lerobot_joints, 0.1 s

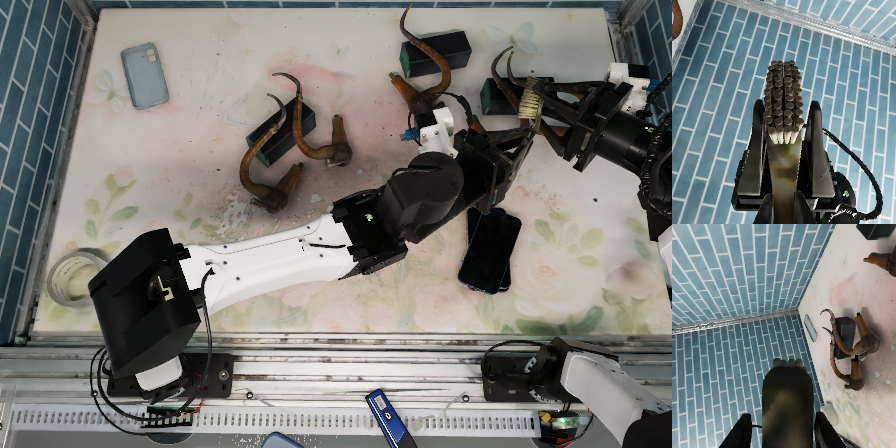R joints -12 66 55 -15 -58 71, 333 -230 299, 64 73 -24, -21 -13 -97, 39. L joints -64 106 77 27 -11 -106, 274 -200 305, 59 -80 -2, 23 14 96, 14. Camera -30 22 843, 34 2 -94, 1 -100 -1
{"right_j1.pos": -12.5, "right_j2.pos": 66.0, "right_j3.pos": 54.7, "right_j4.pos": -15.2, "right_j5.pos": -57.9, "right_j6.pos": 71.3, "right_grip.pos": 41, "left_j1.pos": -64.4, "left_j2.pos": 105.9, "left_j3.pos": 77.1, "left_j4.pos": 27.5, "left_j5.pos": -11.0, "left_j6.pos": -106.3, "left_grip.pos": 15}

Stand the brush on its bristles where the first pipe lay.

{"right_j1.pos": -12.1, "right_j2.pos": 66.7, "right_j3.pos": 54.3, "right_j4.pos": -13.9, "right_j5.pos": -56.9, "right_j6.pos": 71.4, "right_grip.pos": 41, "left_j1.pos": -64.4, "left_j2.pos": 105.9, "left_j3.pos": 77.1, "left_j4.pos": 27.5, "left_j5.pos": -11.0, "left_j6.pos": -106.3, "left_grip.pos": 0}
